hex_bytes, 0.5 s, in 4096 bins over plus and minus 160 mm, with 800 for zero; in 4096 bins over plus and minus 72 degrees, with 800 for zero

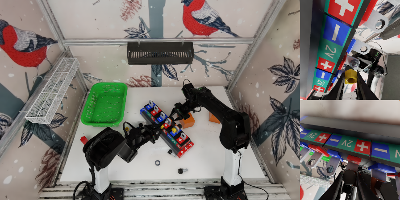R 129 747 480, -63 76 -13, 53 31 -79, 26. L 61 761 433, 79 7 61, -21 -91 37, 24. Camera 887, 0 77 64, 100 0 0

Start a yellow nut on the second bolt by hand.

800800800800800800FF58027F57F77FD802801FFF
